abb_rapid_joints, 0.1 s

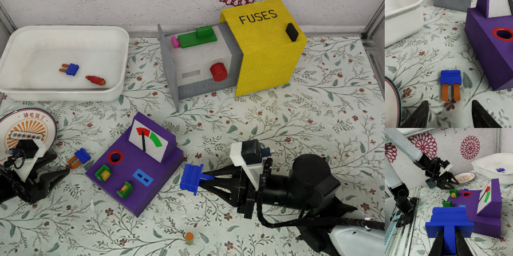R joints 33 78 17 51 -45 11, 203 -28 163, 19 98 -10, 94 -21 -28, 12. L joints 35 93 32 -12 58 71, 286 326 41, 61 -63 -49, -72 -69 -1, 51. Camera 15 5 708, 49 -1 -87, -1 -100 0
T_ROB_R: MoveAbsJ [32.6,77.6,16.6,51.3,-45.3,11.1], vmax, fine, tool0;
T_ROB_R: g_MoveTo 11.8;
T_ROB_L: MoveAbsJ [35.1,93.1,31.6,-12.2,58.3,71.5], vmax, fine, tool0;
T_ROB_L: g_MoveTo 50.6;

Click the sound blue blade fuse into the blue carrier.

T_ROB_R: MoveAbsJ [34.5,78.2,19.0,46.9,-40.9,4.2], vmax, fine, tool0;
T_ROB_R: g_MoveTo 0.0;
T_ROB_L: MoveAbsJ [31.4,95.8,29.7,-2.2,56.7,65.4], vmax, fine, tool0;
T_ROB_L: g_MoveTo 49.6;
